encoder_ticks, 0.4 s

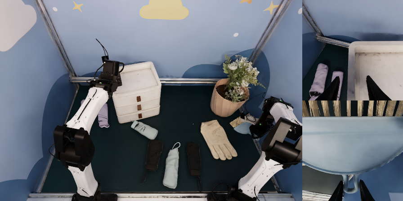R joints -31 113 88 -66 8 -61, 304 -512 87, -8 -11 -99, 50 -86 5, 27. L joints -11 105 101 -33 -22 -16, 523 267 293, 80 24 -55, 28 -96 0, 46. Camera -116 64 885, 64 -1 -77, 0 -100 1
1698,3333,3054,1293,2140,1358,27,1927,3239,3195,1677,1794,1864,46

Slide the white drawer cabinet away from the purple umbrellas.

1698,3333,3054,1293,2140,1358,0,1937,3266,3162,1733,1803,1874,45
